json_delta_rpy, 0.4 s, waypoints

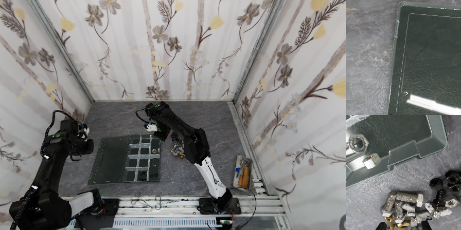R 336 -25 120, -1 -8 -100, 92 -39 2, 30. L 238 365 162, 32 5 -95, 16 -99 0, 20. Camera -130 -74 887, 64 0 -77, -1 -100 0

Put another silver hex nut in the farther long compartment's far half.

{"right": {"position": {"x": 39.3, "y": -47.6, "z": -6.5}, "rotation": {"roll": 1.4, "pitch": -1.4, "yaw": -33.4}, "grip": 0.31}, "left": {"position": {"x": 0.1, "y": 0.1, "z": -0.2}, "grip": 0.21}}
